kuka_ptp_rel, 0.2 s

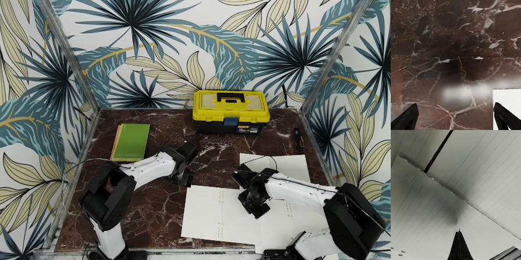R joints 37 84 43 -51 1 96, 168 -177 33, -4 -2 -100, -85 -52 4, 0. L joints -38 103 67 -45 -13 -25, 297 118 53, 25 9 -97, -21 -97 -14, 94. Camera -116 48 897, 62 -2 -78, -1 -100 1

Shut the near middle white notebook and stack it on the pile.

R: PTP_REL {A1 -0.06, A2 1.01, A3 -0.79, A4 1.97, A5 -0.23, A6 -0.41}
L: PTP_REL {A1 -4.46, A2 -0.50, A3 -2.53, A4 0.60, A5 8.23, A6 -3.24}
L: GRIP(94.8)
